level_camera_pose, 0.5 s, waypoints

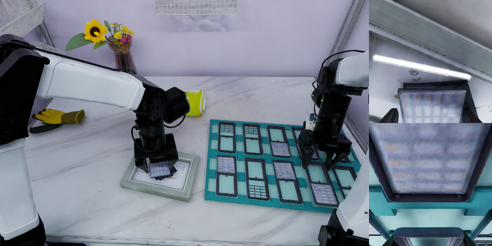R 347 523 386, -5 94 -33, 99 1 -13, 53. L -85 525 389, 1 100 -1, 98 -1 18, 60. Camera 558, -2 68 73, 100 2 0
R587631346495594467599501487053 L479631347501600499598499518060

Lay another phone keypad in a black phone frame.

R587633347495594466599501486040 L479631347501600500598499518060
